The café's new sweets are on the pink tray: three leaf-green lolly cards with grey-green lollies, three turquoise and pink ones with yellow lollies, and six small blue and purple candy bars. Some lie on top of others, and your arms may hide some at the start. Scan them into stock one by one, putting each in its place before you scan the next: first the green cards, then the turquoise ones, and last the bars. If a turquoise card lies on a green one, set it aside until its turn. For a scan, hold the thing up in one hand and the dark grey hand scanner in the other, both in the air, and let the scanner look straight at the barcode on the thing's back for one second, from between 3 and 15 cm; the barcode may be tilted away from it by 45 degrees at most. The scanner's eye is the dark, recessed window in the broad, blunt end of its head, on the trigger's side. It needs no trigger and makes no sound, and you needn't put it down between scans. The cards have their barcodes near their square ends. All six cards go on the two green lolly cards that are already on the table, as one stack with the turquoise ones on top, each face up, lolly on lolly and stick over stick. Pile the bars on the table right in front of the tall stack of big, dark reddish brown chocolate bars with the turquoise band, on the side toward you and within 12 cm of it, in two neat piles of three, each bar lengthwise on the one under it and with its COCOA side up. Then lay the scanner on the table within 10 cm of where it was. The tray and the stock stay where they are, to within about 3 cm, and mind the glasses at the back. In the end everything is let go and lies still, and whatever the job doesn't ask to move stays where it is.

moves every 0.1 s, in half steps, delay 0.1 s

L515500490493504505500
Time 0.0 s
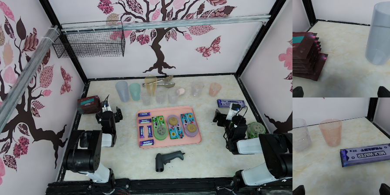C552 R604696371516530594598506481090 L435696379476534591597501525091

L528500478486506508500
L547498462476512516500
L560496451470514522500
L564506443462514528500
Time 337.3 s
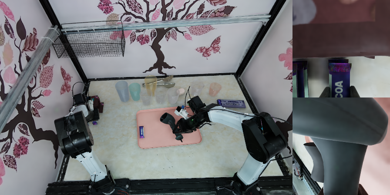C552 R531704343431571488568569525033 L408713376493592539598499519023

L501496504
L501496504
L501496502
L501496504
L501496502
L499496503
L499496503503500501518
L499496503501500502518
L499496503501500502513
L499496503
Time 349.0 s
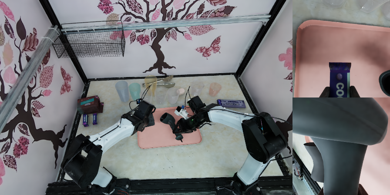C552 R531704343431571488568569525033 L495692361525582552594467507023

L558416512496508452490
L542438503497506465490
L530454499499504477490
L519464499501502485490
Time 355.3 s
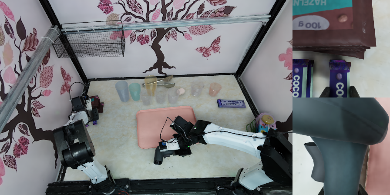C552 R525703316464593494477497597033 L409705376491583555598498520023

R509532496516482492490 L493530498
R511538500512490493490 L495530493
R510540503508496493490 L496532491
R505532507507500495490 L496532491
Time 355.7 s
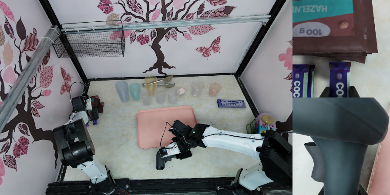C552 R526707315466594496469493595033 L408705377490582556598498520023

R501530508505500496490 L496534489
R504532505504502494490 L496536489494500500490
R505532502504502494490 L498536488494500500490
R507532502504502494490 L498536488494500500490
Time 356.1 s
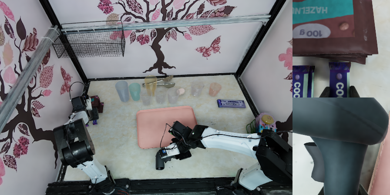C552 R525709315466594497469492595033 L408706378490582556598498520023

R507530502502502495490 L498534488
R506524504502502495490 L497534486494500500490
R506520504502502495490 L497534486494500500490
R507516502502502495490 L499534486494500500490
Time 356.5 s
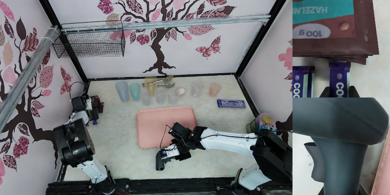C552 R525711315466594497469492595033 L408706377490582556598498520023

R509516501502502493490 L499528487
R509516501502502493490 L498514494
R509516501502502493490
R509516501502502493490 L496498501
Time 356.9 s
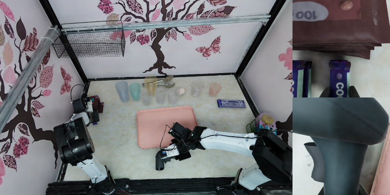C552 R525712315466594497469491595033 L408710376490583554598499520023

R506510500
R503504501
hold
hold
